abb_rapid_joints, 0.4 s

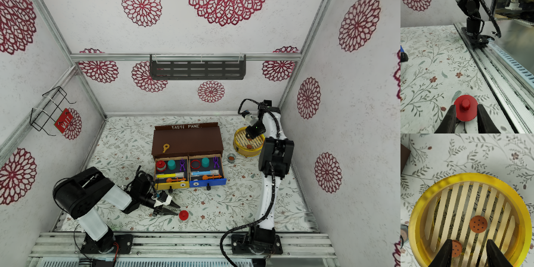R joints -10 135 123 -65 -14 -40, 515 -355 95, 29 17 -94, 53 -85 0, 39. L joints -35 101 16 43 64 38, 123 29 57, -26 -92 -28, -96 27 1, 25. Camera -139 -87 894, 64 1 -77, 0 -100 -1
T_ROB_R: MoveAbsJ [-10.3,135.0,122.6,-64.7,-13.6,-40.2], vmax, fine, tool0;
T_ROB_R: g_MoveTo 38.8;
T_ROB_L: MoveAbsJ [-35.1,100.5,15.9,43.0,64.0,37.7], vmax, fine, tool0;
T_ROB_L: g_MoveTo 25.4;

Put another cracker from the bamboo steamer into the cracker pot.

T_ROB_R: MoveAbsJ [-11.3,137.6,126.8,-65.6,-13.0,-39.5], vmax, fine, tool0;
T_ROB_R: g_MoveTo 38.9;
T_ROB_L: g_MoveTo 25.9;
